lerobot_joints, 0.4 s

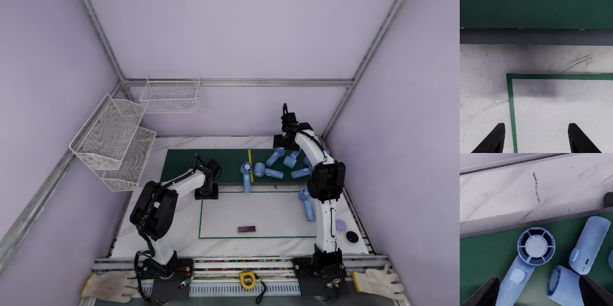R joints 8 132 127 -61 7 17, 542 -238 134, 41 -7 -91, -16 -99 0, 81. L joints -27 102 66 -49 -3 -28, 298 159 43, 10 0 -99, 0 -100 0, 58. Camera -118 64 894, 63 -1 -78, -1 -100 1
{"right_j1.pos": 7.9, "right_j2.pos": 132.3, "right_j3.pos": 127.4, "right_j4.pos": -60.8, "right_j5.pos": 7.4, "right_j6.pos": 16.9, "right_grip.pos": 88, "left_j1.pos": -27.0, "left_j2.pos": 102.0, "left_j3.pos": 66.1, "left_j4.pos": -49.2, "left_j5.pos": -2.7, "left_j6.pos": -28.1, "left_grip.pos": 63}

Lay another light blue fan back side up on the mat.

{"right_j1.pos": 7.4, "right_j2.pos": 138.6, "right_j3.pos": 128.0, "right_j4.pos": -54.4, "right_j5.pos": 6.6, "right_j6.pos": 15.5, "right_grip.pos": 89, "left_j1.pos": -27.1, "left_j2.pos": 100.9, "left_j3.pos": 68.4, "left_j4.pos": -52.7, "left_j5.pos": -2.7, "left_j6.pos": -28.1, "left_grip.pos": 89}
